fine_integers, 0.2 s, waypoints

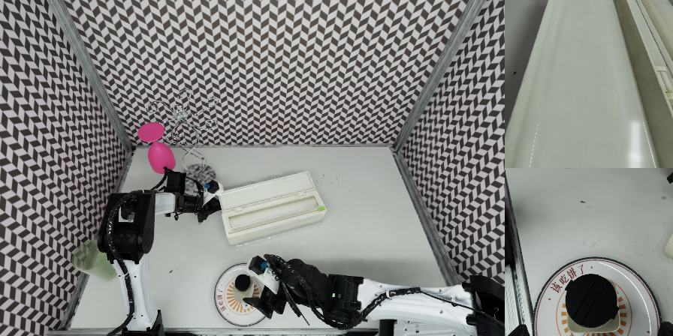R 126 39 139, 29 78 -56, 93 -38 -4, 85. L 414 145 50, 21 -87 -46, -97 -25 4, 0. Camera -103 34 888, 64 1 -77, 0 -100 -1
12592,3861,13925,-19833,-13007,-10170,8518,41406,14523,4978,17786,-13474,10503,0

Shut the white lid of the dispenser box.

12451,2060,17246,-20301,-10330,-9841,8642,42000,14646,8381,17877,-13432,10795,0
